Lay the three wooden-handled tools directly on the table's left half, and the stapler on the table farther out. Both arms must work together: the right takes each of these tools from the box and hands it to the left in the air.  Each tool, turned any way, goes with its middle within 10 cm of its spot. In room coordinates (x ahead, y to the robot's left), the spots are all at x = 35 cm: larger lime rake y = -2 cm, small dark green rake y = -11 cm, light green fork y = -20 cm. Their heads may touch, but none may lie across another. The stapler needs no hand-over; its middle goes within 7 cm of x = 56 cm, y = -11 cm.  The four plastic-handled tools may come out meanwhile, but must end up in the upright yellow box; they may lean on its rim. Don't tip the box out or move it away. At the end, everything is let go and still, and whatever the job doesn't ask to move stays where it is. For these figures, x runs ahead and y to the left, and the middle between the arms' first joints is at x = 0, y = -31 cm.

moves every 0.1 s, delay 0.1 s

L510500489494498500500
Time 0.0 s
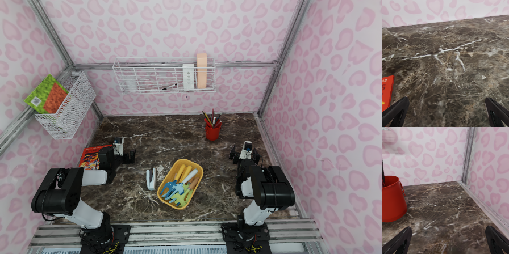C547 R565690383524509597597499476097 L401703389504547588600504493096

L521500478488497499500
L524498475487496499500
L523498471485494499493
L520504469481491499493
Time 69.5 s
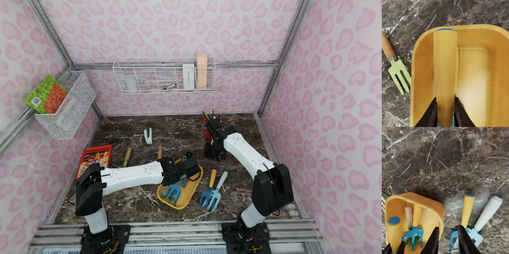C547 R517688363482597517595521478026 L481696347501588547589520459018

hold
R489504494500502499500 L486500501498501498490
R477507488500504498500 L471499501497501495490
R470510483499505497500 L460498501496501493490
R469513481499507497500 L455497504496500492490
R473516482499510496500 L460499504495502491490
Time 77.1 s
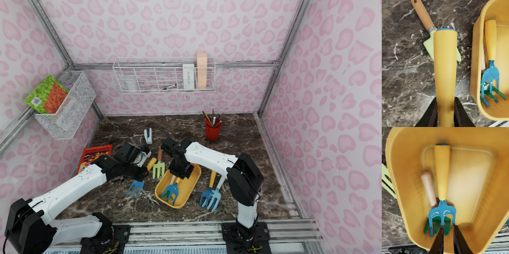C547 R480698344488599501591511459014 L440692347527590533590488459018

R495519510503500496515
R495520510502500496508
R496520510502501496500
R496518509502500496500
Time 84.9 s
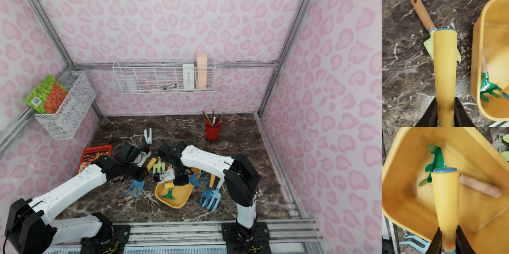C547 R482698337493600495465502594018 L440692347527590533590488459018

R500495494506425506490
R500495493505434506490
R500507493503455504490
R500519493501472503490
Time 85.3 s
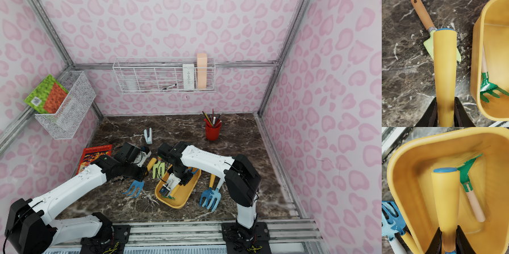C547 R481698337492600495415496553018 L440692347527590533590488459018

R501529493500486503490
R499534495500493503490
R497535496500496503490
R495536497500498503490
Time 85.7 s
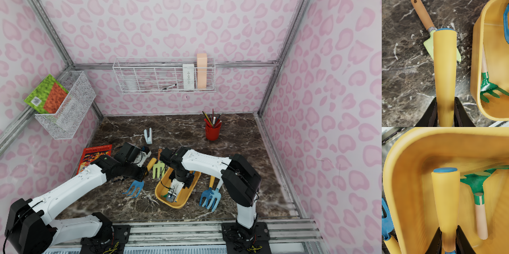C547 R482708336492600495410495543018 L440692347527590533590488459018

R496533497
R497530496
R497520496
R497513496
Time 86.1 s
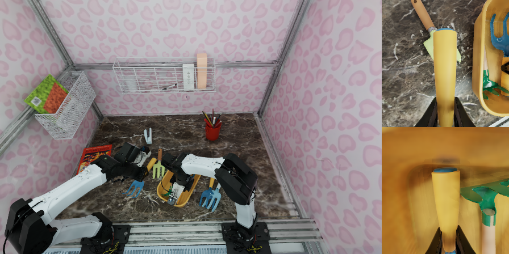C547 R482716336492600496410494542018 L440692347527590533590488459018

R499509495498499501514
R499508495498499501512
R499508495498500501511
R502508493
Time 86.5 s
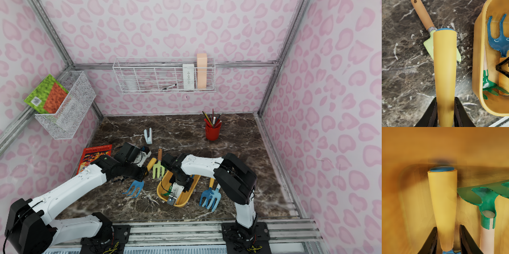C547 R481717337490599497410493542030 L440692347527590533590488459018

R502507492497500500500
R503507493
R503505495
R504503497
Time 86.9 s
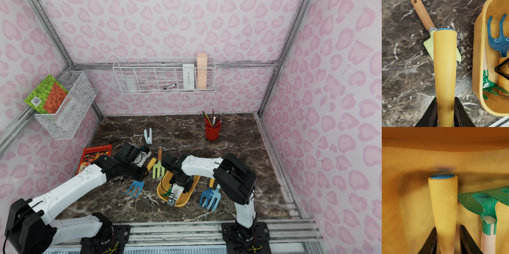C547 R481718335488599494410492542030 L440692347527590533590488459018

R504491499
R503479499
R503467500
R501457501
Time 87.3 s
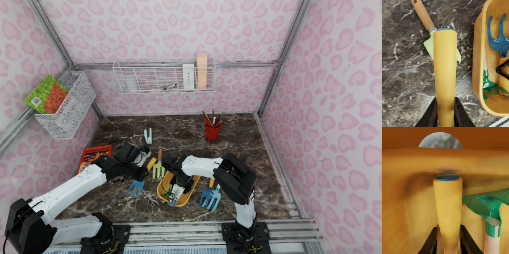C547 R482717335492599494409495542030 L440692347527590533590488459018

R498461500499513501500
R500470498498527500500
R501480497495547499500
R500484498494563498500
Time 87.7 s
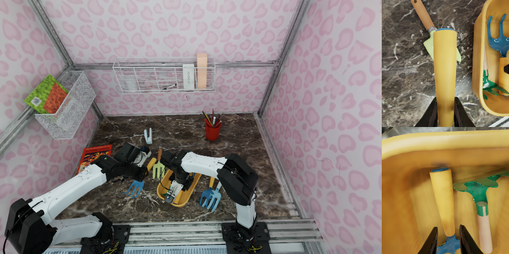C547 R482711335493600494419498559030 L440692347527590533590488459018

R497484499494573499500
R496484500494579499500
R495484500494581499500
R495484500494582499500
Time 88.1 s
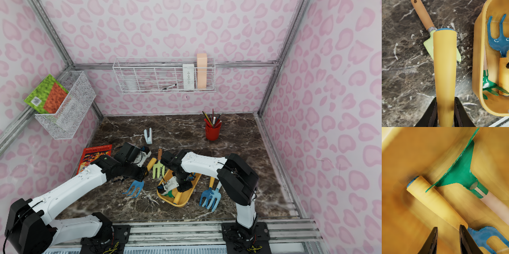C547 R483711335494600494468504595030 L440692347527590533590488459018

R494484500494583499500
R494484500494583499500
R493484501495583499500
R492484501495583500500
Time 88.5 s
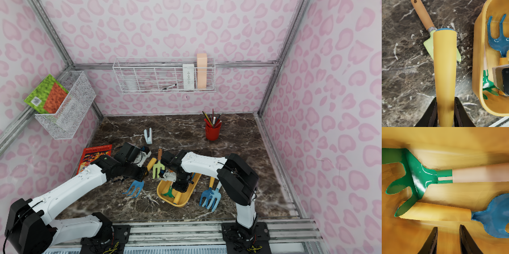C547 R484711334495600494544508589030 L440692347527590533590488459018

R491484501495584500500
R491484501495584500500
R491484501496575501500
R491484501496565501500
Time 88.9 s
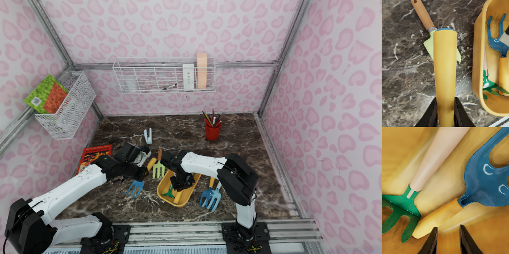C547 R484711334496600493597505522030 L440692347527590533590488459018

R482483507503547506500
R475483512508532508500
R470482516513520510500
R474482517512513509500
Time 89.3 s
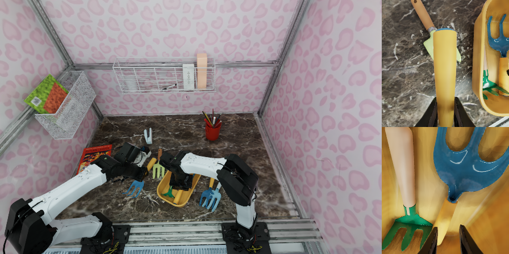C547 R481711334494600497599505485030 L440692347527590533590488459018

R476482519512510509500
R478482519512508509500
R478483517512506508500
R479484516512505508500
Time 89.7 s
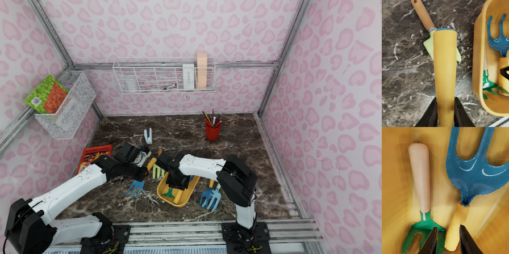C547 R477710337491599505597510478030 L440692347527590533590488459018

R480484515511504507500
R481484515510504507500
R482484515510504507500
R483485514509504506500
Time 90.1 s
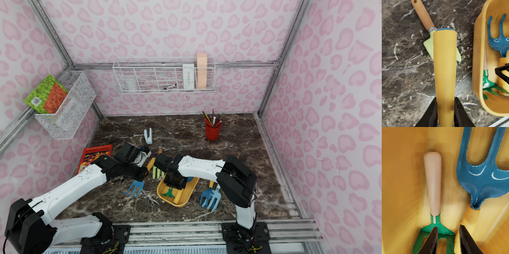C547 R474710339488599512596514476030 L440692347527590533590488459018

R485485512508503506500
R487486510506502505500
R488486509505501505500
R489486508505501505500
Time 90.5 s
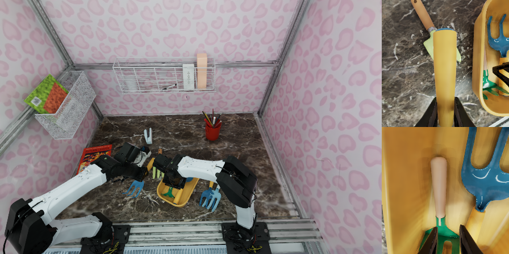C547 R473710340488598515595516474030 L440692347527590533590488459018

R489486508505501505500
R491488506504501504500
R494490504503500503500
R497493502
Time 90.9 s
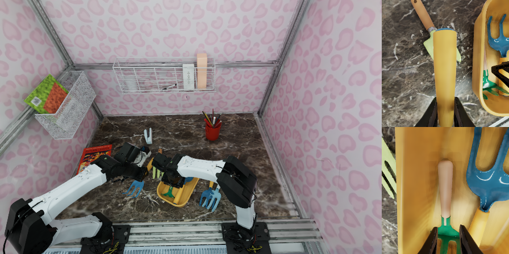C547 R471708341486598517595518474030 L440692347527590533590488459018

R499495501
R499496500
R499496500
R499496500
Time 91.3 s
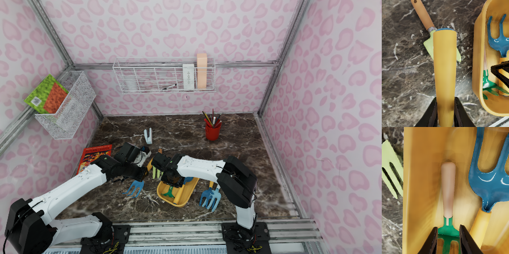C547 R471707341485597518595519474030 L440692347527590533590488459018

R500497500
hold
hold
hold
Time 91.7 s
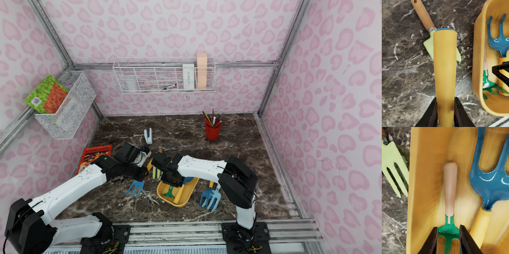C547 R470706341484597519595520474030 L440692347527590533590488459018

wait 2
R500515503
R499528506499499500500
R498537507
R499544505498499498500
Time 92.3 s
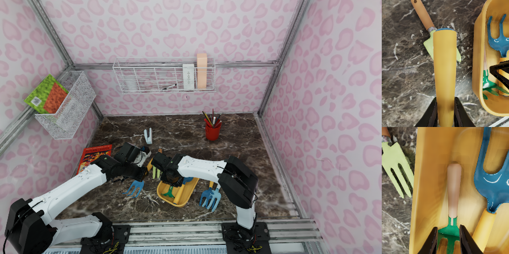C547 R469707342482596520594523475030 L440692347527590533590488459018

R499541505498499497500
R500535504498499498500
R501526503498499499491
R503523502498500498491
